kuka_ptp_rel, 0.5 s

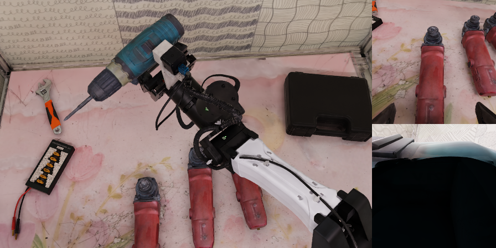R joints 41 126 107 39 -6 -9, 485 139 395, 65 69 33, 67 -72 18, 61. L joints -98 73 37 -69 -60 -113, 124 149 126, 86 1 -52, 6 -99 8, 89. Camera 59 60 899, 46 0 -89, 0 -100 0

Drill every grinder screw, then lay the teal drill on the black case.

R: PTP_REL {A1 9.07, A2 -7.63, A3 -5.43, A4 -0.39, A5 26.36, A6 -13.45}
R: GRIP(21.3)
